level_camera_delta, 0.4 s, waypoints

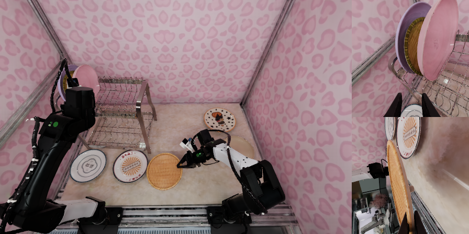R 13 754 316, -85 49 -20, 46 87 20, 5. L -410 450 446, -63 32 71, 78 31 55, 29. Camera 890, -1 77 64, 100 1 0

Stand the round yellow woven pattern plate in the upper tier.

R486428508502502521495 L534483489509522471501
